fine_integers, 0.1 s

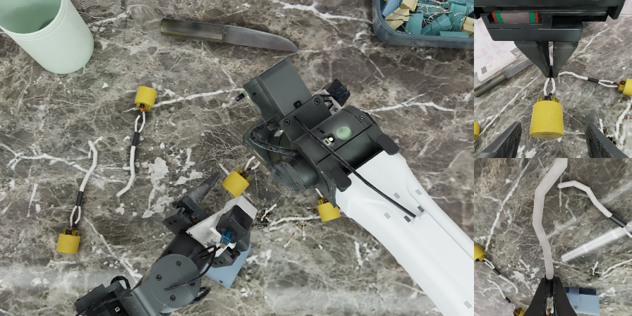R 346 -59 107, 18 19 -97, -68 -69 -25, 8. L 278 -3 106, 75 -54 -38, -65 -71 -26, 67. Camera 225 4 768, 16 -2 -99, -1 -100 2
34559,-5908,10743,-26838,10942,-1363,774,27766,-286,10561,22093,-10885,16283,6673

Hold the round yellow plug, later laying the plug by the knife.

34562,-5917,10752,-26841,10929,-1339,0,28151,-411,11072,22056,-10743,16452,6634
